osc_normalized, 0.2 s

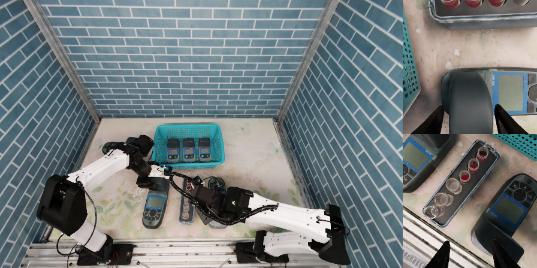R 129 -80 161, 37 26 -89, 57 -82 0, 49. L 262 129 98, -4 -35 -94, -99 10 0, 63. Camera -131 -52 890, 64 -2 -76, -2 -100 1

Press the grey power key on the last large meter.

[0.000, 0.000, 0.000, 0.000, 0.000, 0.000, -0.06, 0.023, 0.043, 0.219, -0.027, -0.063, 0.000, -0.36]
